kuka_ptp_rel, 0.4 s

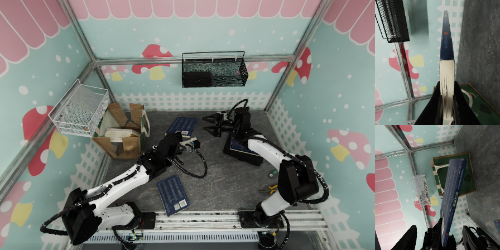R joints 17 92 65 12 -51 88, 386 -45 278, 33 93 -18, -22 -11 -97, 56. L joints -46 69 51 -3 -29 71, 327 86 266, 91 -24 -33, -36 -6 -93, 9. Camera -129 47 890, 64 0 -77, -1 -100 0

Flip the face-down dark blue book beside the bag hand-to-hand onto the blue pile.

R: PTP_REL {A1 -1.21, A2 -4.13, A3 -10.93, A4 8.60, A5 3.11, A6 -31.74}
R: GRIP(56.3)
L: PTP_REL {A1 6.41, A2 14.39, A3 24.88, A4 -30.08, A5 13.07, A6 5.50}
L: GRIP(0.0)
